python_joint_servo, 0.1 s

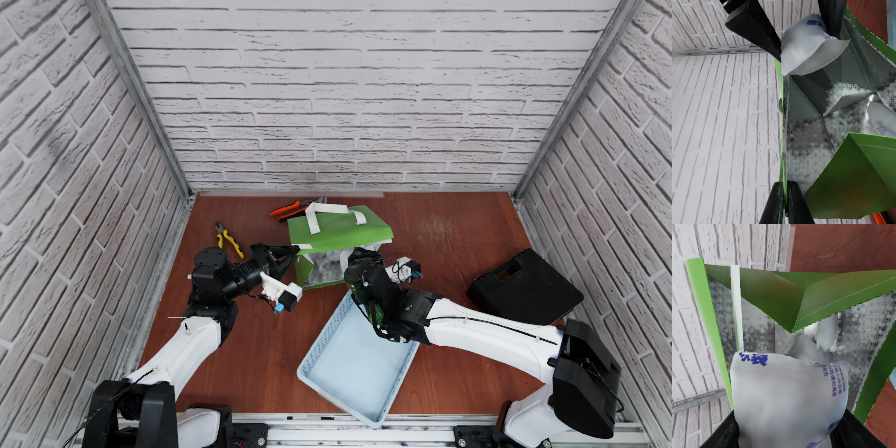R joints 57 91 65 -8 39 111, 333 4 210, 88 19 -44, -43 -12 -90, 50. L joints -3 70 33 33 49 96, 337 153 244, 60 -80 -6, -1 6 -100, 2. Camera -103 59 886, 63 0 -78, 1 -100 1
right.servo_j([0.995, 1.586, 1.136, -0.139, 0.684, 1.940])
right.gripper.move(0.050)
left.servo_j([-0.058, 1.230, 0.572, 0.571, 0.862, 1.674])
left.gripper.move(0.002)

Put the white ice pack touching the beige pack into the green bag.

right.servo_j([0.983, 1.623, 1.116, -0.109, 0.648, 1.922])
right.gripper.move(0.065)
left.servo_j([-0.059, 1.232, 0.572, 0.571, 0.866, 1.679])
left.gripper.move(0.000)
